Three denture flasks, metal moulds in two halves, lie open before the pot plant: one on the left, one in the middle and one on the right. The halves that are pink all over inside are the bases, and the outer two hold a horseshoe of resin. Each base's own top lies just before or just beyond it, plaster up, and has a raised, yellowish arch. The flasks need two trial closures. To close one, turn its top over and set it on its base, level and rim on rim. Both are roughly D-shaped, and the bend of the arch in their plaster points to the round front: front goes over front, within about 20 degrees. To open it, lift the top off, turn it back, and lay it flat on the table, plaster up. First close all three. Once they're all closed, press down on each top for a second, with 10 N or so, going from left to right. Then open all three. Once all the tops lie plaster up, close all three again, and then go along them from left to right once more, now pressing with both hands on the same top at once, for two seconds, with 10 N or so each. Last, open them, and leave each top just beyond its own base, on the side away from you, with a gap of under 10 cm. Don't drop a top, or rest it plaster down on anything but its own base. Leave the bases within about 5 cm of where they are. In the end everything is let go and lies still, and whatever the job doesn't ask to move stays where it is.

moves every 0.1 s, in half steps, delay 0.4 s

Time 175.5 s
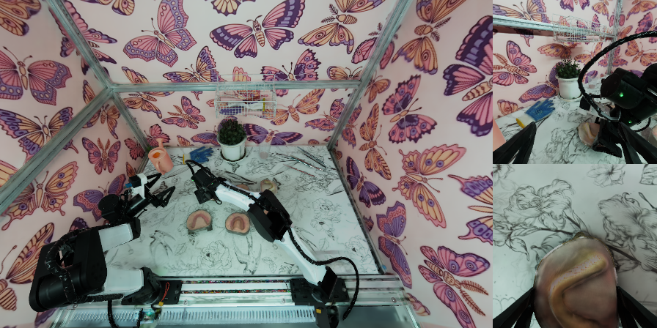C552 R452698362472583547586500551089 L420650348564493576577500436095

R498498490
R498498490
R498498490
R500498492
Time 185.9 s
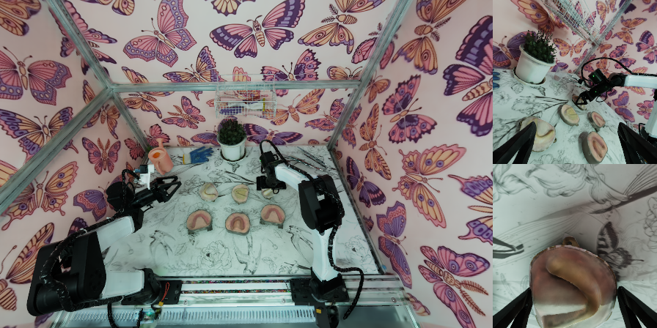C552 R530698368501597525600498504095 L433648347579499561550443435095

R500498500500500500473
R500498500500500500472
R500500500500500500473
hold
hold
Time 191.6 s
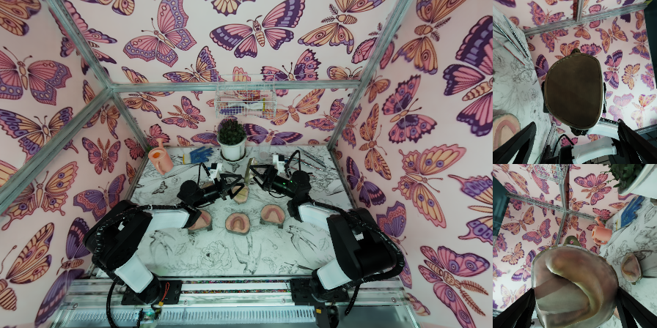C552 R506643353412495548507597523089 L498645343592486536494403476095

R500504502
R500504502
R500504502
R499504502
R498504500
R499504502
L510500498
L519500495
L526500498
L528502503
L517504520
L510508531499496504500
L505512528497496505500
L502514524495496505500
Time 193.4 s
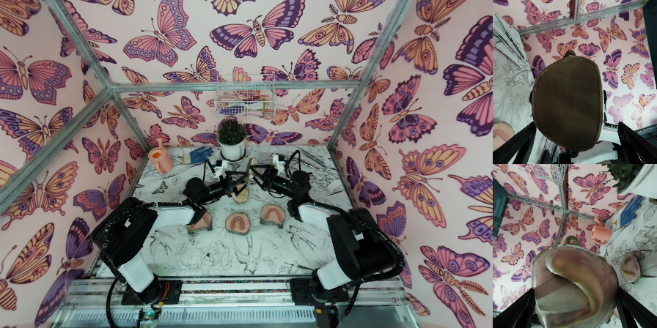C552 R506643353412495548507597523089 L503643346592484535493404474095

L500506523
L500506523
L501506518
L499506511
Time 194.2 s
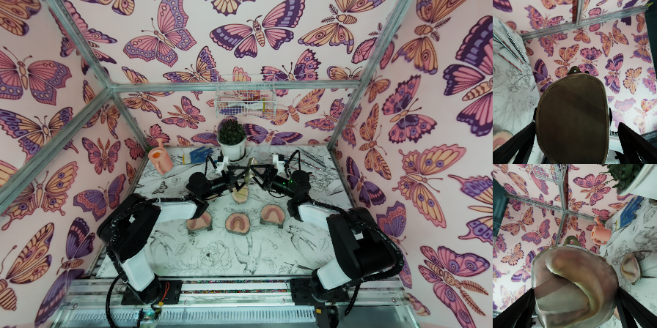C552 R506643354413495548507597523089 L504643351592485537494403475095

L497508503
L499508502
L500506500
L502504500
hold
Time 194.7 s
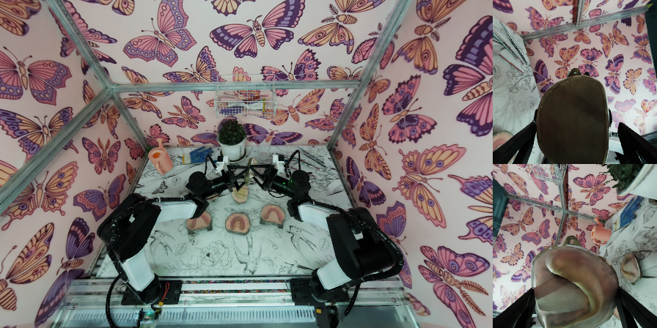C552 R506643354413495548507597523089 L503643352592485537494403475095

hold
hold
hold
L500500498502502500465
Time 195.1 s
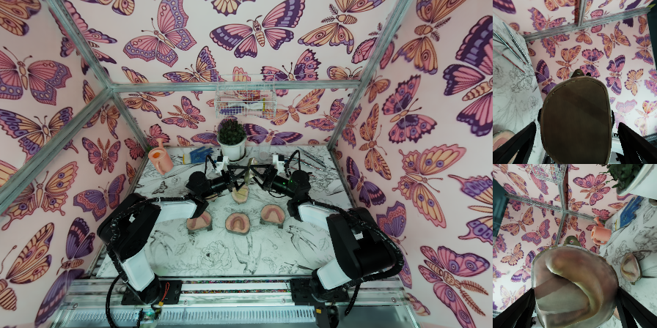C552 R506643354413495548507597523089 L503644352592486538495403476095

L500500498502502500465
L500498498502500500478
L500498498502500500478
L500498498502500500478
hold
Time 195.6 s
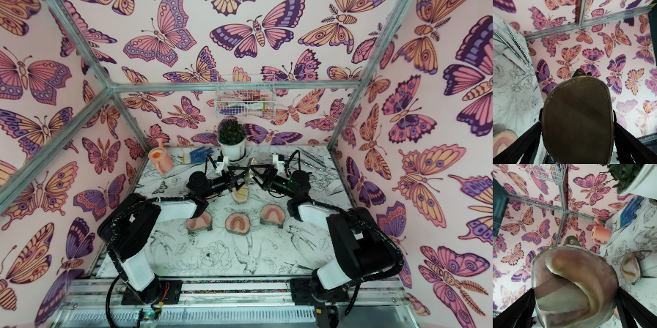C552 R506643354412495548507597523089 L503644352592487537496403476083

hold
R502500500500502500514
R504500499500502500508
R508500500500502500507 L486498501504502501490
R512502499 L470494505507504502490
R516502496 L464498505515512511490
R519502495 L463502507523516519490
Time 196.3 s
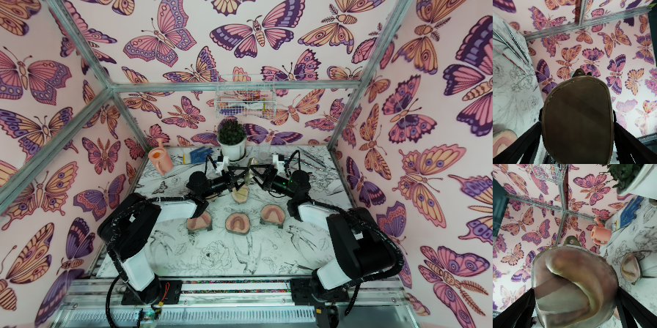C552 R506643354412495548507597523092 L503644352592487537496403476083

R525504494 L470508503531520523490
R522512490493500498500 L484498496539526523490
R524522488489498497500 L502492485547530521490
R525528485487498497500 L508492483549532523490
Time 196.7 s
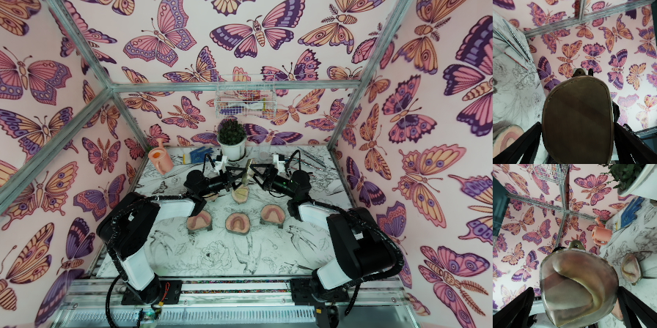C552 R507642354413494548507597524095 L500646353594490533499404474083

R530532488485498498500 L512500483549532523490
R532532490485498498500 L513508484548530525490
R534526496485498498500 L516514482546530526490
R533522500485496498500 L519520479544532526490
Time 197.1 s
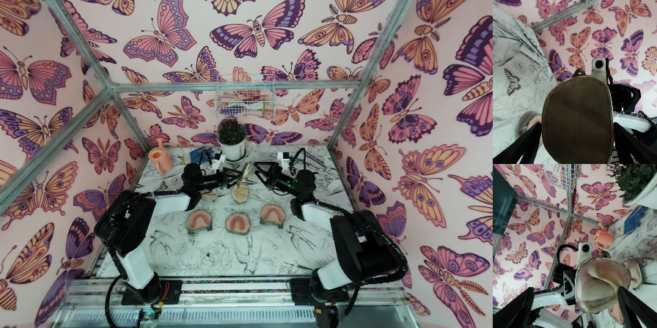C552 R510639354413491549506595529095 L497652353598500522508408462083

R532518502485496498500 L521522476542532527490
R531514507485496498500 L523524476540534527490
R530508513487496497500 L525526469539536525490
R529508515485496498500 L526526465537536526490
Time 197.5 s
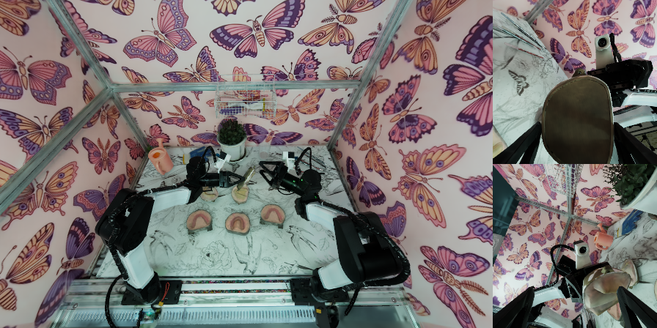C552 R516638355414491550507596529095 L498656352599512508514420441083

R527512518483496498500 L526528463537536526490
R525516518479494499500 L524528463535534526490
R523522519479496499500 L523526467536534528490
R524528521477496500500 L521524468536532528490
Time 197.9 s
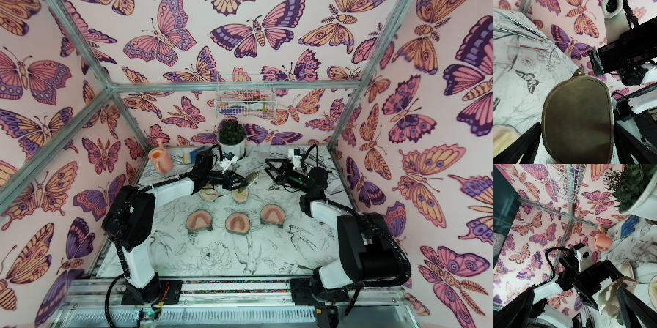C552 R521636356413490549507595531095 L501661352597524500516433427083

R520534522475496500500 L521522468535532526490
R520536522475496500500 L521522468533532527490
R517534520475498500500 L521520470533532527490
R515534519475498500500 L522518472533532527490
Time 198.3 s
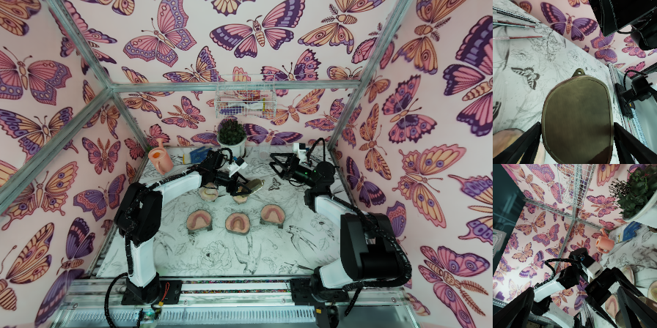C552 R525631359413489548507594534095 L505668349592539491513450415083

R515536519475498500500 L520516472532530527490
R513538517475498500500 L518512475529528526490
R510540516475498500500 L513504478521522519490
R508540515475498500500 L509500479518520516490
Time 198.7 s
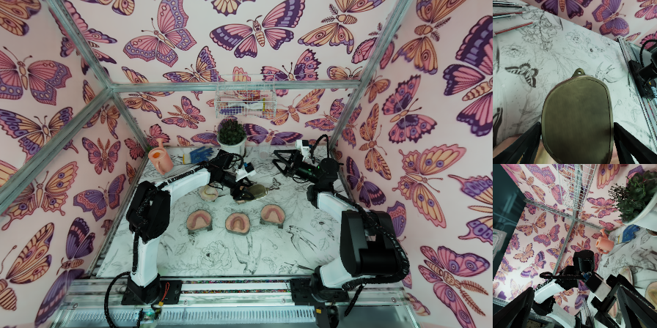C552 R528629361412489547506594533095 L508674347583555487506468406083

R507540513476500502500 L508496482516516515490
R510540514476500502500 L510494483516516515490
R507542513476500502500 L513490484513514511490
R507542513478500501500 L513490484516516513490
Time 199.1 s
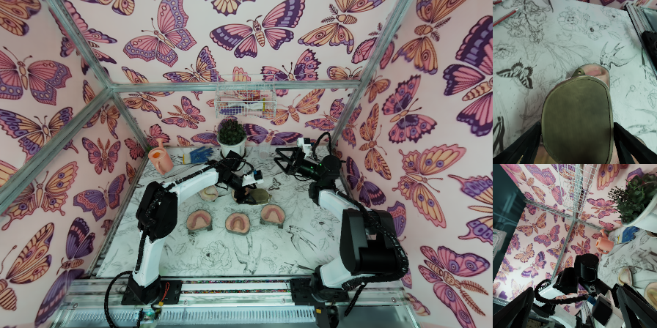C552 R529628362412490546507594533095 L511679345573567486496483402083

R505540511478500501500 L512492483518518516490
R505540511480500501500 L509488485514514513490
R505538511480500501500 L506486484511512510490
R505538511480500501500 L503484487508510508490
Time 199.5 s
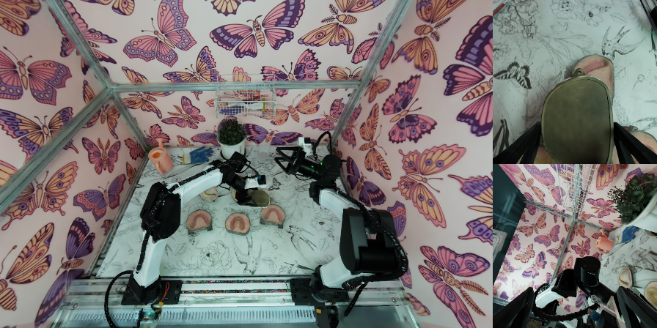C552 R530628363412490546506595532095 L512681344566574487490492401083

R504534509482500501500 L501482489504508507490
R503524505485500500500 L505480488501506504490
R500514502492500500500 L507478486
R500508500 L504478483
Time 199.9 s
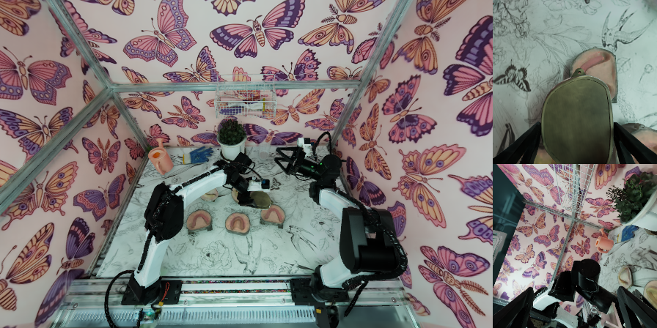C552 R530629363412491546506595530095 L513683344560579489483499401083

L506478484
L506478484
L507478488
L506484490
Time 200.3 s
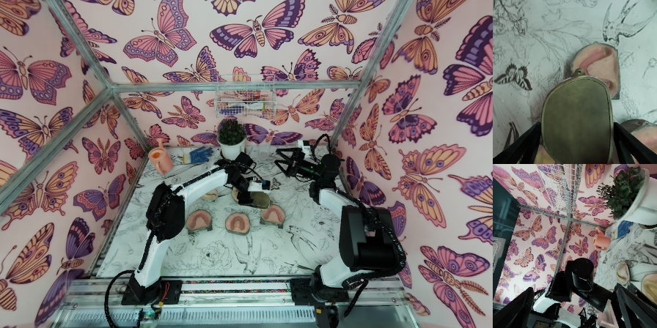C552 R530633364412494547506597523095 L513683344557581490481502402083

L502486493
L501488498
L501490498
L503490497
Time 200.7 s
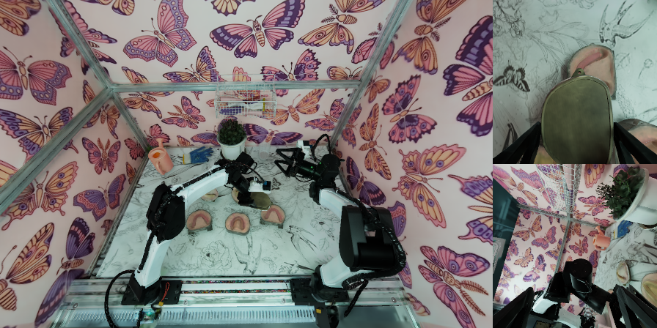C552 R530633364412494547506597523095 L513682343556582489480501402083

L504490499
L502490500
L502490500
L502492501
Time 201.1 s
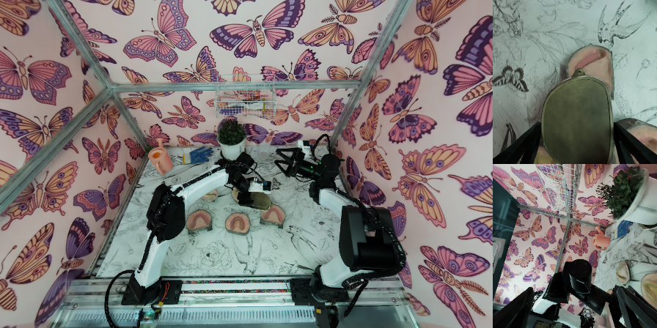C552 R530633364412494547506597523095 L513682342556582488480500402083

L500492502
L500492502
L500492502
L500494502
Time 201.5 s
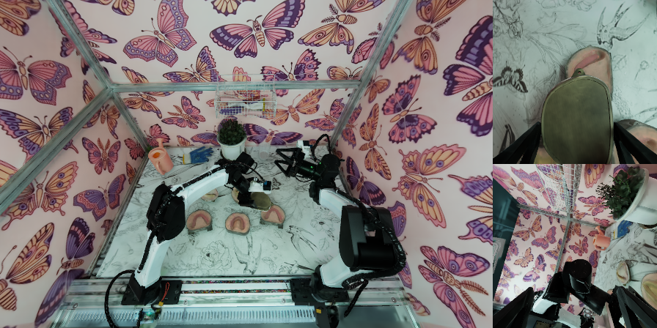C552 R530633364412494547506597523095 L514682342557581488480499402083

L500494502
L500494502
L500494502
L500494500
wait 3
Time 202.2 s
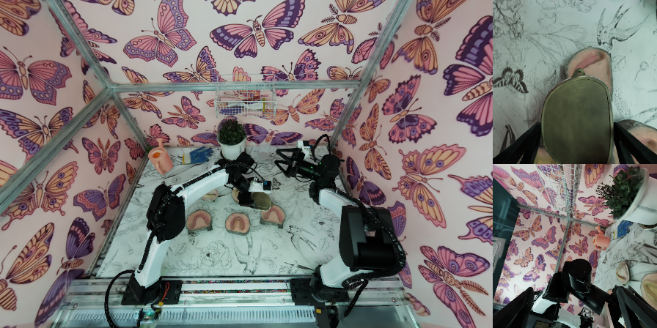C552 R530633364412494547506597523095 L514681342557581488480499402083

hold
L498504500
L517510487
L537516474500498500490
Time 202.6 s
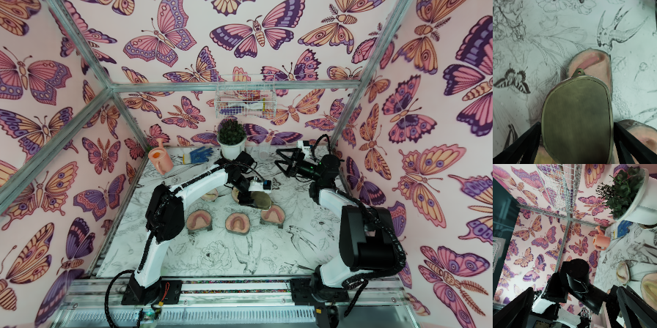C552 R530633364412494547506597523095 L514680342558581489480500402083

L553522464500496500490
L557530457
L551532465501494504490
L542532479503490503490
L531536490503488505490
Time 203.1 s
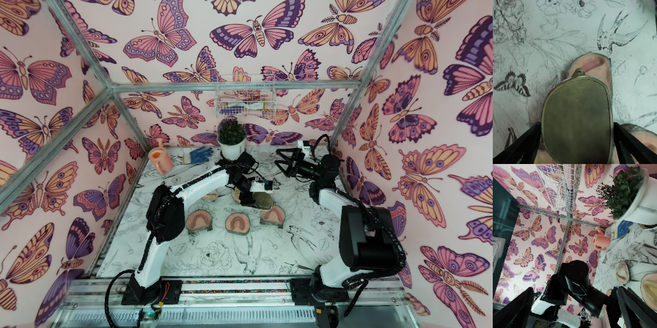C552 R530633364412494547506597523095 L517680341559580489480501402083

L524542496503488505490
L513536503504490507490
L506540507504492507490
L499546511504494507490
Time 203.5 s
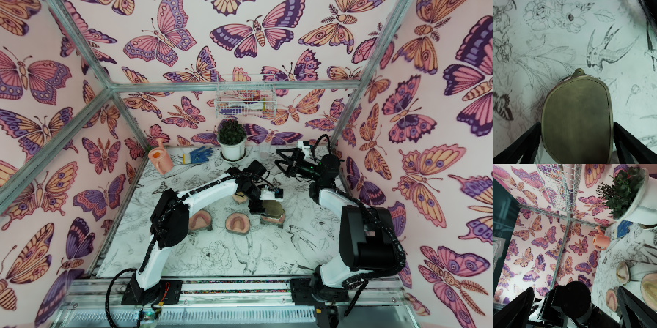C552 R530633364412494547506597523095 L526682333560579487480499402083

L497554511504496507490
L494558510504496507490
L494554510504496507490
L496554509504496507490
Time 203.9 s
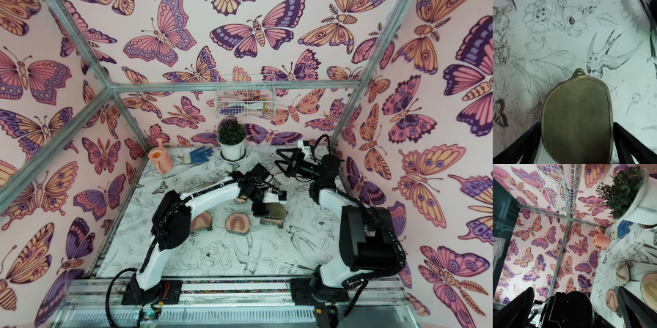C552 R530633364412494547506597523095 L529683331561579489482500402083

L497552511504496507490
L497552511504496509490
L494550510502496510490
L494550508502496510490
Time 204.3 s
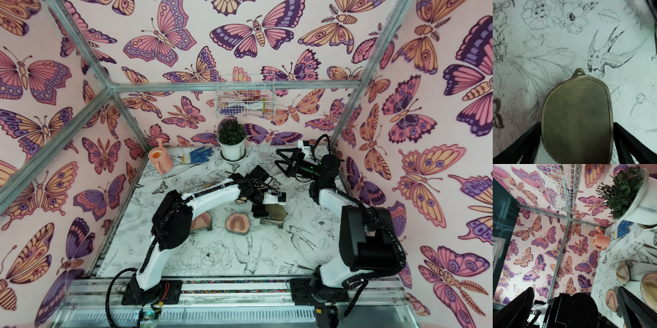C552 R530633364412494547506597523095 L529686331561578489483500402083

L494550508500496510490
L493550506500496510490
L493548506500498510490
L493548506500498510490
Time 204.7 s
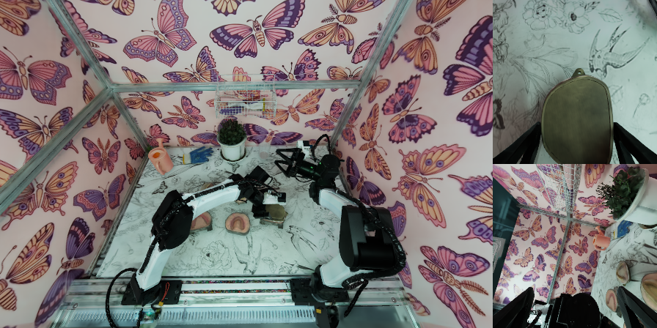C552 R530633364412494547506597523095 L529686332562578490483501401083

L493548506500498510490
L493542504500498508490
L494528501500500506490
L498510499
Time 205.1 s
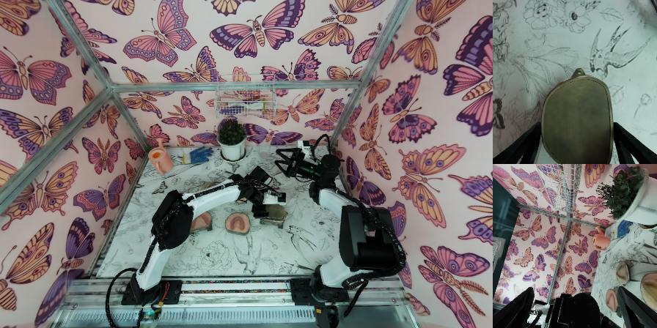C552 R530633364412494547506597523095 L529687332562578491484501401083

L498508499
L498508499
L498508500
L498508500
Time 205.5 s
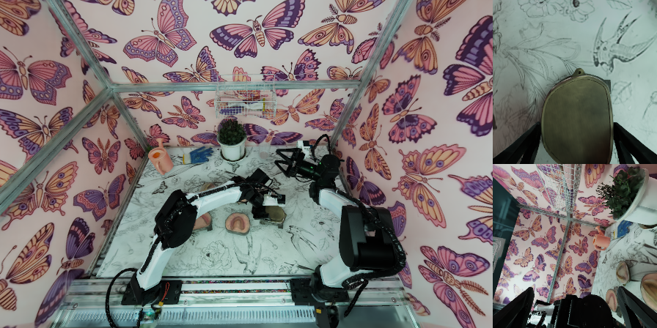C552 R530633364412494547506597523095 L529692333559580491484501401083

L498506500
L498504500
hold
hold
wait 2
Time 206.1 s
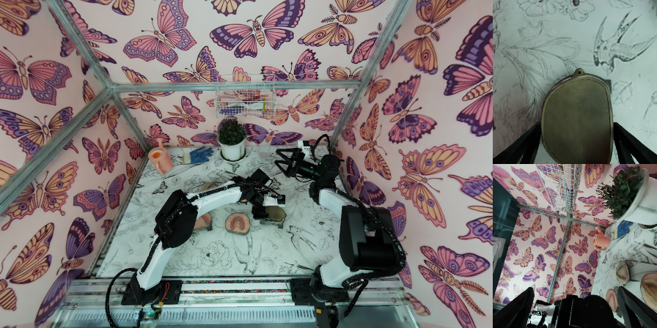C552 R530633364412494547506597523095 L529692333559580491484501401083

hold
hold
L498498499500498500514
L498498499500498500514
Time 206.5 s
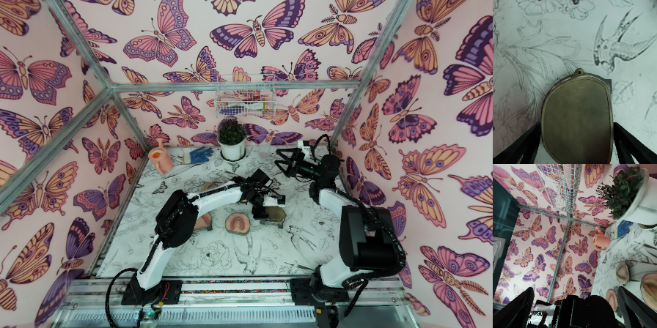C552 R530633364412494547506597523095 L529693333559580491484501401083

L498494499500498500512
L498488499
L499470496
L499452496
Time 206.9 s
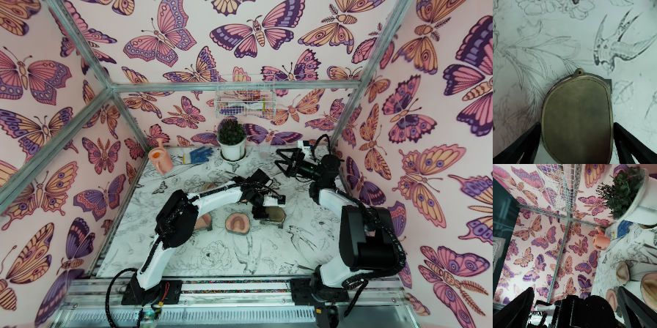C552 R530633364412494547506597523095 L529693333559581491484501401089

L498438499497486503500
L494430501493474506500
L479436507490460511500
L468436514488452511500
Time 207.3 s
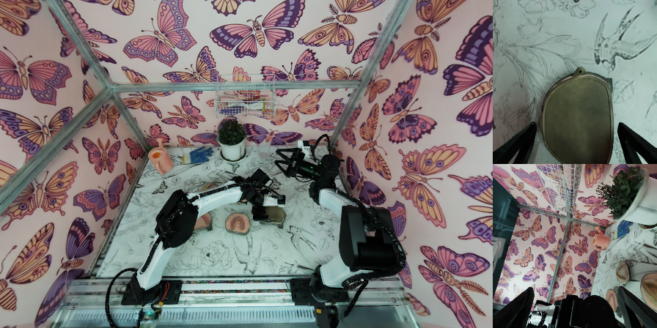C552 R530633364412494547506597523095 L528692333558581492484501401095

L458438521488448511500
L452442524490446511500
L447450528490444511500
L440456532492442510500
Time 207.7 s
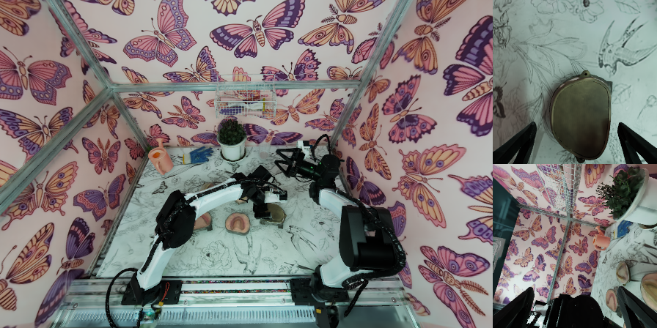C552 R530633364412494547506597523095 L528688334555584495495498400095

L433464535492440510500
L430472534492442510500
L427482531492442510500
L427490529491442513500
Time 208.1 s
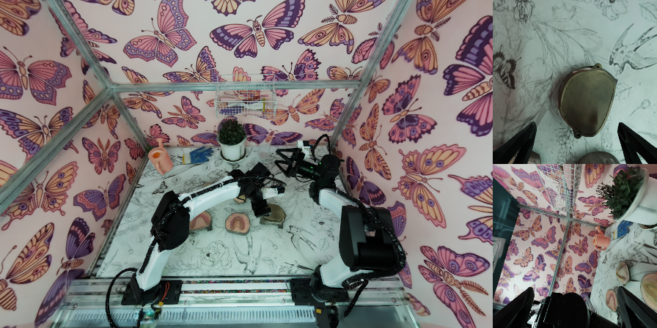C552 R530633364412494547506597523095 L523684337548587503518493402095

L426494527493442512500
L426494527492442510500
L426496525494440510500
L428498524494440510500
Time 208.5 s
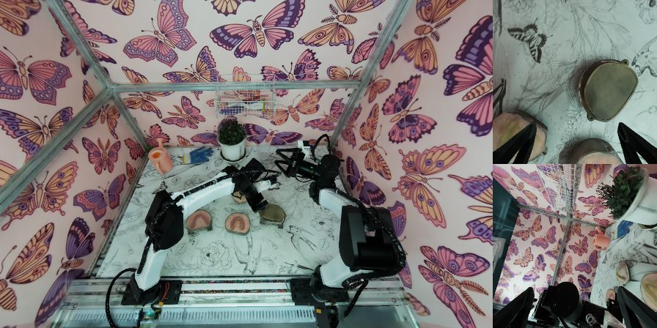C552 R530633364412494547506597523095 L514682342541590512544492410095

L430500524496440509500
L431502521497440511500
L435506518499442511500
L440508517498446509500
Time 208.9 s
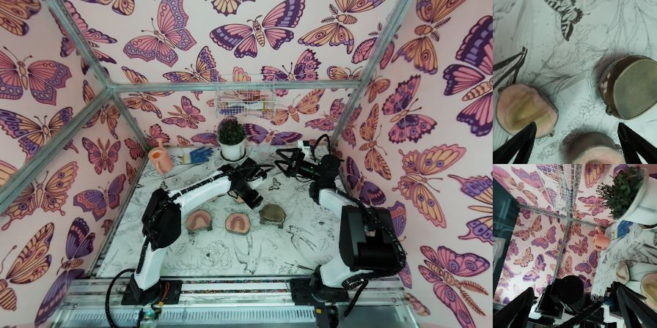C552 R530633364412494547506597523095 L506685346531593517566492425095

L449510511498454509500
L457510509500460506500
L464514505500464506500
L468518502498468507500
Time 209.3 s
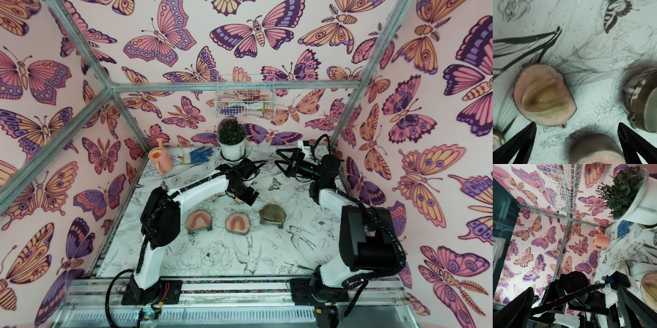C552 R530633364412494547506597523095 L498687350521595522583495444095

L470518503500470506500
L474518502500476506500
L475524498498476509500
L477528498498476509500
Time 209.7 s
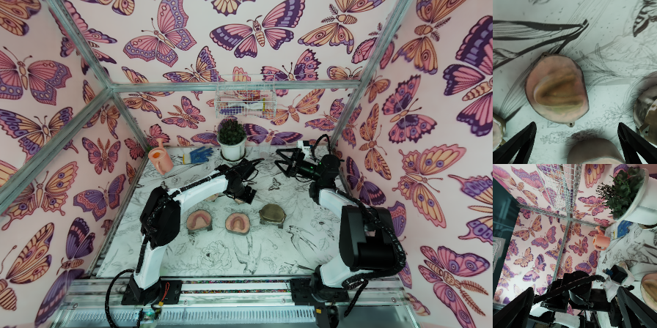C552 R530633364412494547506597523095 L495689351515596525591496459095

L478530495496480509500
L480528495496484507500
L482522494498490507500
L482518494498492507500
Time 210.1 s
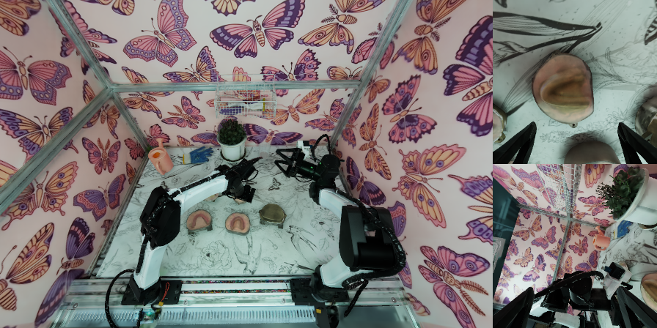C552 R530633364412494547506597523095 L493689352512596527595497469095

L484516494498494507500
L484516494498494507500
L486516493498496507500
L488512495
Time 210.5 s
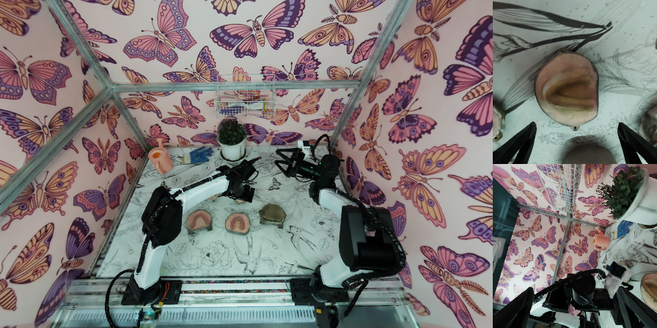C552 R530633364412494547506597523095 L493691352509596527597498474095

L493508498
L498504499
L498502499
hold
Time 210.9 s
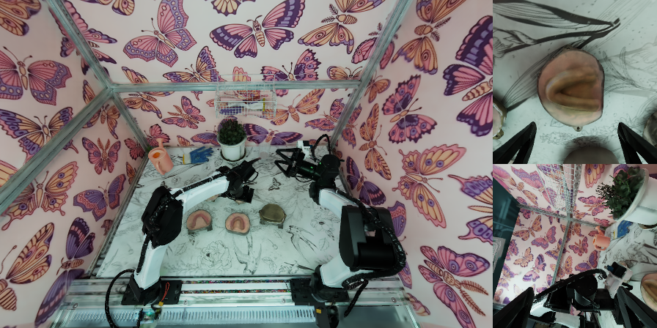C552 R530633364412494547506597523095 L491692352507596527597500476095

hold
hold
L500510502500498498500
L503520505500496498500
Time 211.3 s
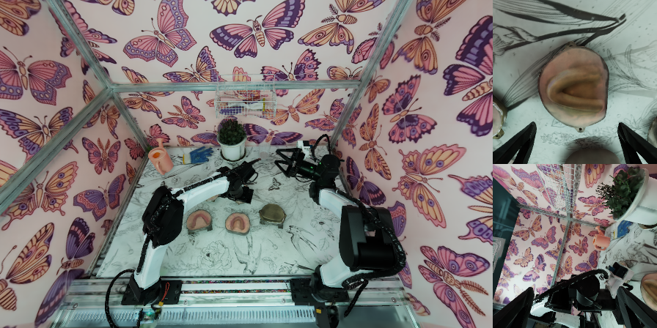C552 R530633364412494547506597523095 L490693351506596527597501477095

L500530508
L501534512501496498500
L501530518
L504524524
L505512536503496495500
L504504542503498495500
L507492546505498495500
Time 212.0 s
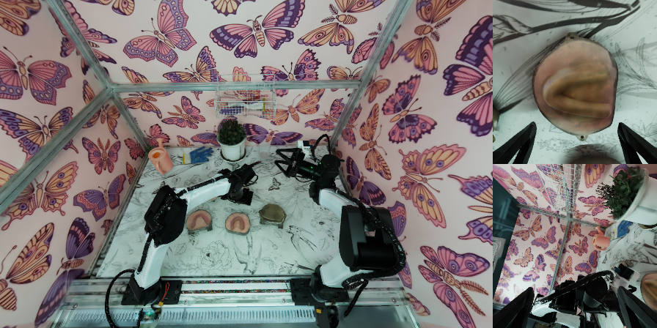C552 R530633364412494547506597523095 L490698351504597525597502478095

L509482543505500495500
L506482533
L507484527
L504486526
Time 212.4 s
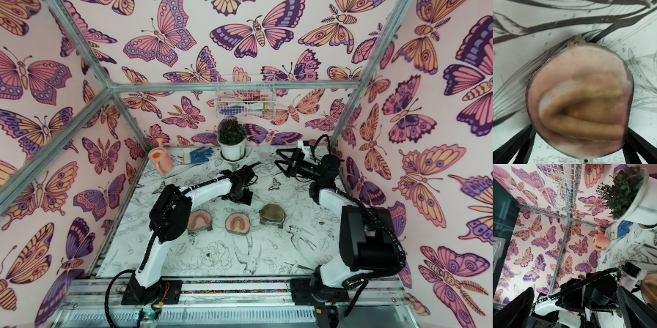C552 R530633364412494547506597523095 L490702354504597525598502479095

L504488526
L505488528
L506488523
L504486517
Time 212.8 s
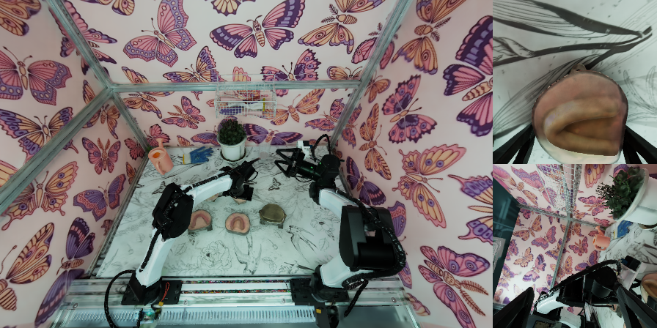C552 R530633364412494547506597523095 L491701358504596526598501480095

L505486511
L505488511
L505488511
L507488511
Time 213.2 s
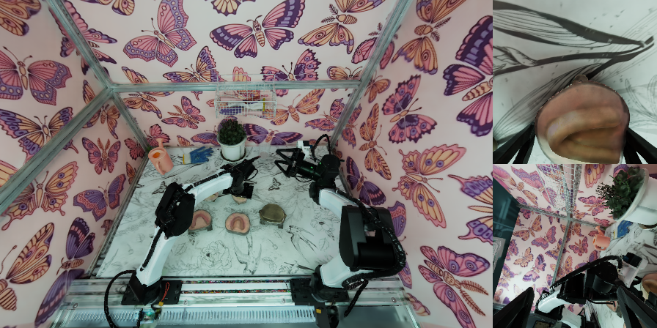C552 R530633364412494547506597523095 L491701361504596526598502480095

L504490509
L504492507
L503496503
L504498501
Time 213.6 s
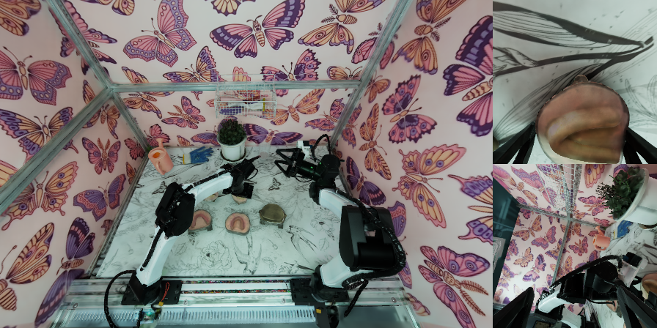C552 R530633364412494547506597523095 L491700361504597526598502480095

hold
hold
hold
L502500500500500500465
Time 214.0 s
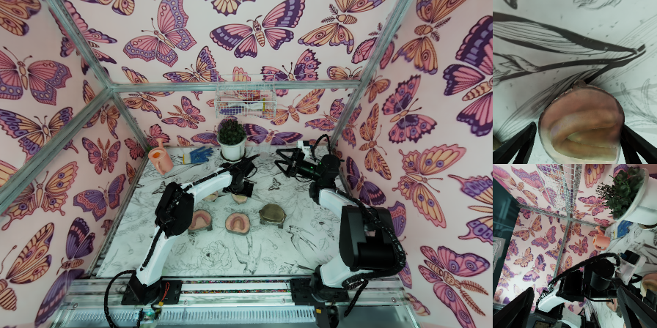C552 R530633364412494547506597523095 L491699362505596527598500479095

L502500500500500500465
L500500500500500500473
L500500500500500500473
L500500500500500502473
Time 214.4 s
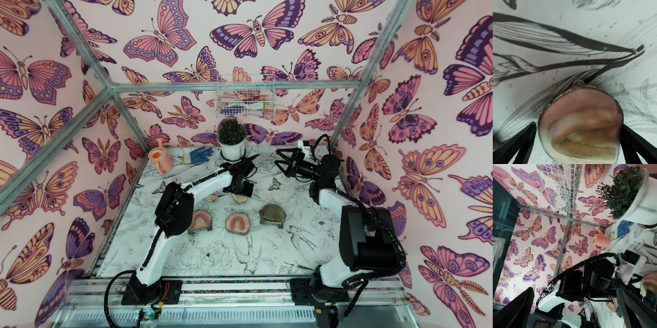C552 R530633364412494547506597523095 L491699362506596526598500479091

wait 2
R497502497 L501472504503500495490
R492504492 L504442509508500490490
R492504492 L506436509508500490490
R493502489500498500500 L511410510510500473490
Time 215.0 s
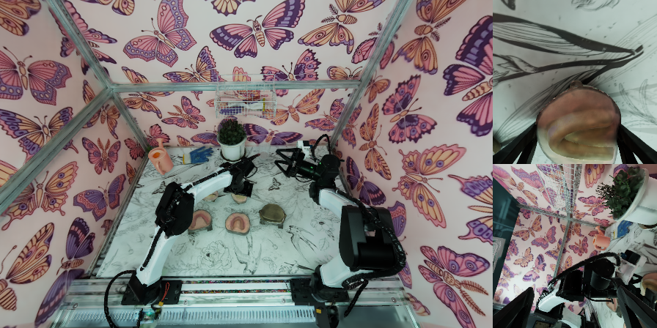C552 R530633364412494547506597523095 L491699362506596526598500479088

R492498485 L513386509510500458490
R489500480 L515362511513500443490
R487500474504496501500 L520344516519502435490
R484494471509496502500 L531340517521502429490
